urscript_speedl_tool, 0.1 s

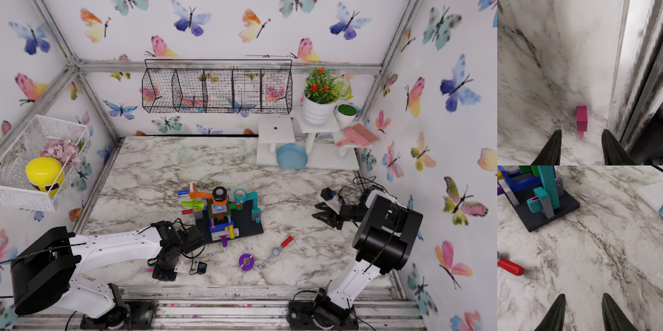R 256 789 437, -74 57 36, 43 -1 90, 35. L -252 833 248, -24 97 3, -10 0 -100, 42. Camera 881, 1 77 63, 100 -1 0

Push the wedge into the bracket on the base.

speedl(in_tool([0.000, 0.000, 0.000, 0.00, 0.00, 0.00]), a=5) # right
rq_move(162) # right
speedl(in_tool([0.031, -0.027, 0.047, 0.10, 0.13, -0.02]), a=5) # left
rq_move(158) # left
